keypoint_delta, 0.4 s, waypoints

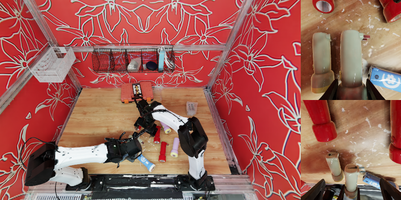R -51 779 390, -29 95 -10, 87 22 -44, 91. L -117 812 286, 17 89 42, 89 4 -45, 44. Camera 882, -1 77 64, 100 1 0

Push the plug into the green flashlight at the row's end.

R500500500504501498496499502 L502484503496493512523496499
